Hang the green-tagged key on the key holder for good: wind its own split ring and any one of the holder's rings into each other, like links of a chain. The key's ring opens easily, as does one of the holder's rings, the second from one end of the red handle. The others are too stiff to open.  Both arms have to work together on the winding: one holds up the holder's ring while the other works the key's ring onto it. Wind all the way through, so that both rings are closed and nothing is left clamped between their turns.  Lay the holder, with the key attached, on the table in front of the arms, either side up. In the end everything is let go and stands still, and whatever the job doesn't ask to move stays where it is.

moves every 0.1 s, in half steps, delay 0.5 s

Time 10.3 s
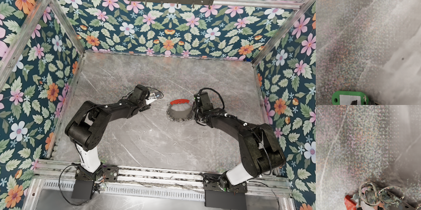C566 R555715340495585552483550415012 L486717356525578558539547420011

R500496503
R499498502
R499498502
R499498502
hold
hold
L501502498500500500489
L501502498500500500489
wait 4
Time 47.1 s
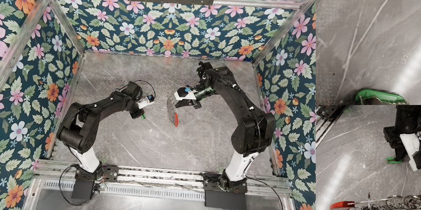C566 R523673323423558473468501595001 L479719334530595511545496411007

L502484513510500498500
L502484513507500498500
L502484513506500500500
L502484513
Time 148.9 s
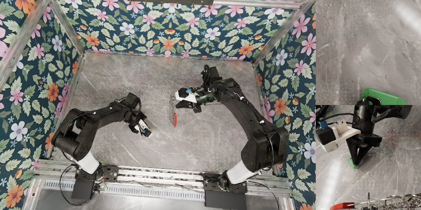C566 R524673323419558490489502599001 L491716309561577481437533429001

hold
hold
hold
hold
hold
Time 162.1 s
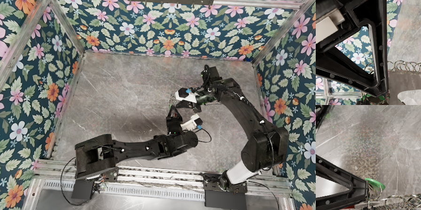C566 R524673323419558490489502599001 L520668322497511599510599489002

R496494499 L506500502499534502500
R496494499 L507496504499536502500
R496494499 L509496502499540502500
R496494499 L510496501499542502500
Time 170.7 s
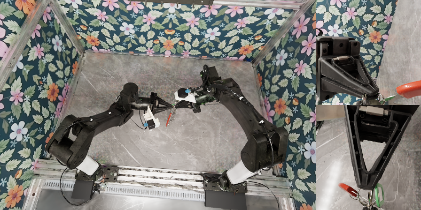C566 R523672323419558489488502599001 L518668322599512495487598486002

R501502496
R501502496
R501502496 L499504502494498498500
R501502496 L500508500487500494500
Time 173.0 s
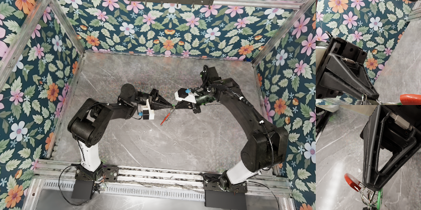C566 R523672321419557488488504599001 L518668322595497470489589456002

R502502504 L500504500
R502500504
hold
hold
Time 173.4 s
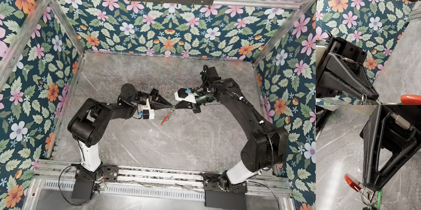C566 R523672322419557488488503599001 L518668323596497471489588455002

hold
hold
hold
R502500501500494503500 L497502497
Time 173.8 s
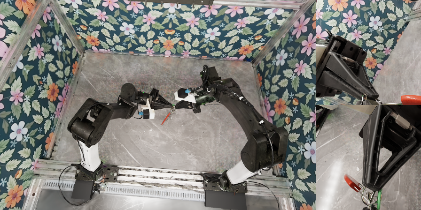C566 R523673322419558489488503599001 L518668323596497471489588454002

R502500501499488507500 L495502496
R502498501499484510500 L495502496497502500500
R503496500499482510500 L495500493497502500500
R504494498499480510500 L496498492496502502500
R505494497497480510500 L495498490496502502500
R505492497497478510500 L496496489494504500500
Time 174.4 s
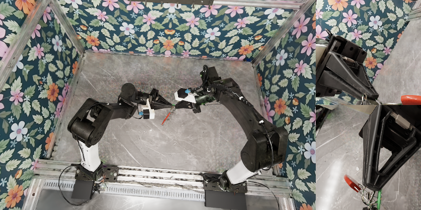C566 R523673322419557487486502599001 L518669323596498471488588454002

R507488495495480512500 L496494486494504500500
R508486494497486510500 L496492486
R506486492496492507500 L497494485
R508486494496496507500 L499492486503506500500
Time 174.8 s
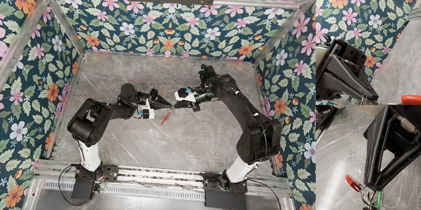C566 R522674323418554479477502597001 L517670324596498473488587451002

R508484494495500506500 L498492487504506498500
R508484494493500505500 L498492487504506498500
R508486494492502504500 L498492487504506498500
R507488495492502504500 L498494490503506500500
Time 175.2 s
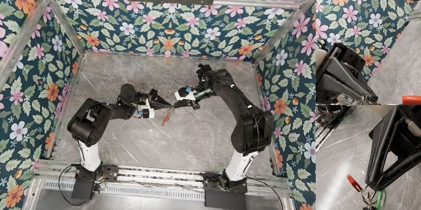C566 R522675323419551472468501595001 L517670324596498473488585448002

R505492497493502502500 L496498492
R504492498 L497500495
R504492501 L497500495
R504492501 L497500495
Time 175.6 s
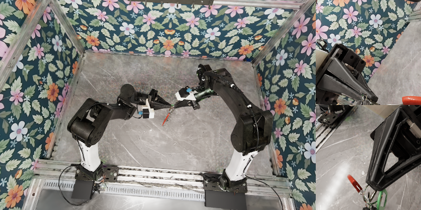C566 R522674323419550471467500594001 L517669323596497473488585449002

R504494501 L495500496
R504494501 L495500496
R504494501 L495500496
R504494501 L495500496
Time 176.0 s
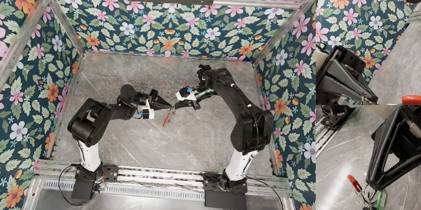C566 R522674322418550470467501594001 L517669322596497472488585449002

R504494501 L495500496
R503494503 L495500496
R503494503 L495500496
R503494503499500502500 L497498497489504507500
R503494503499498502500 L498498499478504513500
R503494503499494502500 L500496500466504518500
R503492503499492502500 L501496498458504522500
R503494503 L501498498466504518500
R503496503 L501500498476504513500
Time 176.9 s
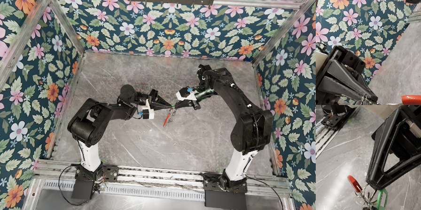C566 R522674322418550470466502594001 L517669322596497472488585449002

R503496503 L501502498485504508500
R503496503 L501500498489504507500
R503496503 L501500498490504505500
R502496501 L501498498492504504500
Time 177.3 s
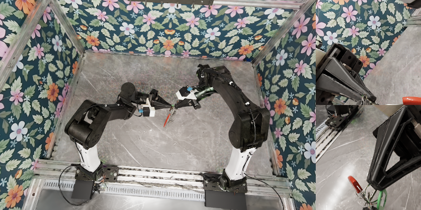C566 R522673322420549466463504593001 L517668323596499472483577438002

R500496500 L500500497493504505500
L498500496495504503500
L498500496
L498500496
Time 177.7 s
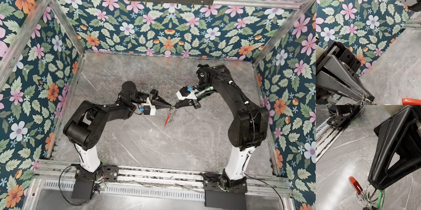C566 R523673322420549466462502593001 L517669323596500472481574435002

L498500496
L498502496
hold
L498502496
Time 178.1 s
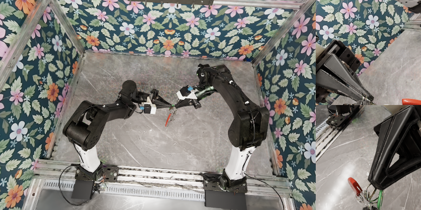C566 R523673322420549466462502593001 L518668323596501472480572433002

L498500496500502500514
L498502496500502500510
R495496493 L501500508501494498505
R485496471489496501500 L502502538500478497500
R483496467487494500500 L504502545500474497500
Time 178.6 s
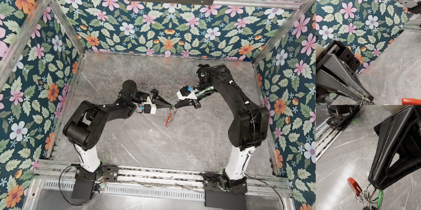C566 R523673322420549466462502593001 L518668323596501472480572433002

R486496470487496500500 L505502546500472497500
R492496475487498500500 L505504544498474499500
R499496483489500501500 L507504535498478499500
R501496490492502501500 L501504530498482499500
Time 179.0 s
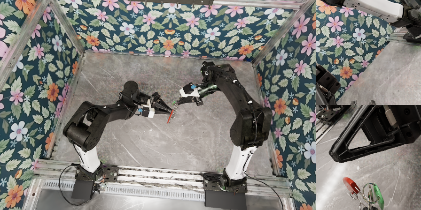C566 R525673327418550472465496594001 L517668315591502458470572437012

R500494494 L492504525500488500500
R500494497 L485504521500492500500
R500492500 L481504516
R499492502 L486502507507484504500
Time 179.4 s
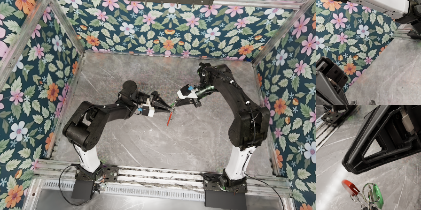C566 R524674324419550468463500593001 L517668319593501464474572435012

R499494502 L493502499516472506500
R500494500503504500500 L498496496522462508500
R500496500504508498500 L502494501526456509500
R500494503505510497500 L505504507527452512500
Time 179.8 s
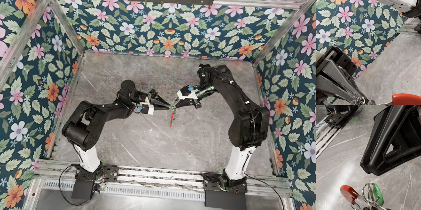C566 R524674323419549467464502593001 L515668322595501469478572434012

R499492507510512495500 L508514506524452515500
R498494512511514496500 L506512508524450515500
R498500512511514493500 L504508511525450514500
R498502514511516493500 L501506511527448512500
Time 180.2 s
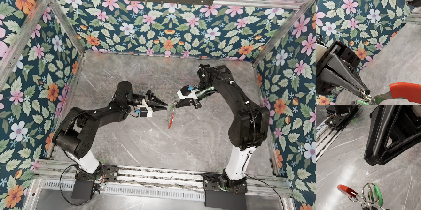C566 R524674322419549467465505594001 L512666321599505484486577438012

R499502517511516491500 L501504511528448513500
R497504516512516489500 L500502513528446513500
R497504519512516489500 L500498516529446512500
R499506517513516488500 L496498517529446512500
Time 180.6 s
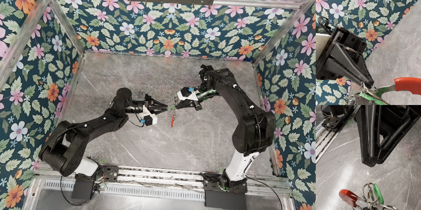C566 R524673321418550473471505596001 L513668320599511507494583445012

R499506520513516488500 L493500520529444512500
R500506521513514488500 L492494519531444510500
R499506523513512490500 L492486519532444509500
R499506523513510490500 L489478519535444509500
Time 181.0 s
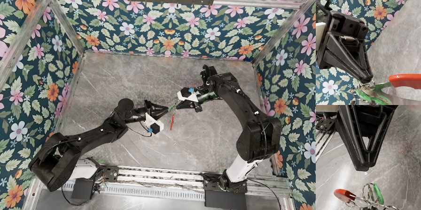C566 R524672321417552479479506598001 L514668318594515531500590456012

R500506521512508492500 L488472521537442505500
R499504520514504493500 L486474520536442504500
R499504520515502495500 L486482520535442506500
R500504518515502495500 L484484518533442507500
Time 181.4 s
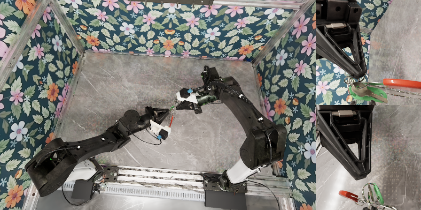C566 R524672321417554485486507599001 L515672317583518552500594466012

R500502516512502495500 L486480517533442504500
R501500511508502496500 L486472517527456499500
R500500506 L489462517519470493500
L493452515515482489500
